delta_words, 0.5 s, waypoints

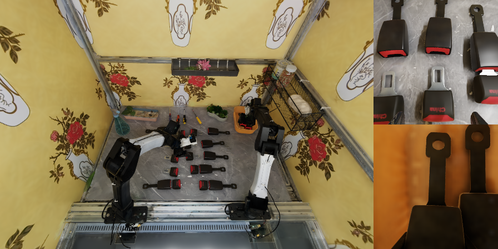R 411 847 706, -8 91 41, 98 15 -15, 50. L 19 812 457, 67 74 3, 4 0 -100, 67. Camera 899, 1 78 63, 100 -1 0

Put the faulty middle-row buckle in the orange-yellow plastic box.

R left 1 down 21 away 4 tipaway 1 ccw 1 open 13 L tipaway 0 open 1
